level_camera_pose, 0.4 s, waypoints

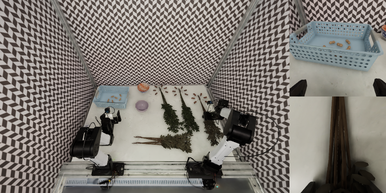R 496 874 485, -3 91 40, 100 0 6, 66. L -270 787 478, -11 24 96, 99 0 12, 95. Camera 888, -2 78 63, 100 2 0
R624719371497591540600500506066 L433697369489524596599500512095

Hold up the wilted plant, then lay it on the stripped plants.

R624720369498594535600501505052
